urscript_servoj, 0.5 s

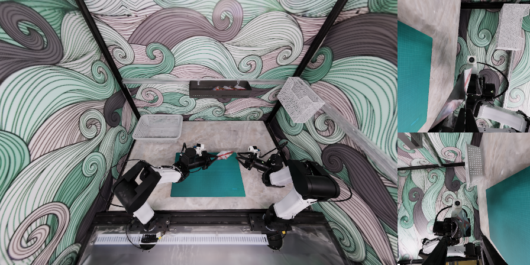R joints -6 101 19 77 -68 89, 312 -180 145, 46 89 -3, -7 1 -100, 40. L joints -39 98 39 46 30 -85, 294 -43 160, 34 -92 -20, 9 -18 98, 1. Camera -58 59 800, 65 0 -76, 0 -100 0
servoj([-0.1029, 1.7646, 0.3230, 1.3452, -1.1893, 1.5555]) # right
rq_move(143) # right
servoj([-0.6731, 1.7176, 0.6743, 0.8069, 0.5158, -1.4756]) # left
rq_move(252) # left

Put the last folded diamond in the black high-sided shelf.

servoj([-0.0943, 1.7684, 0.3088, 1.4357, -1.1746, 1.5786]) # right
rq_move(255) # left
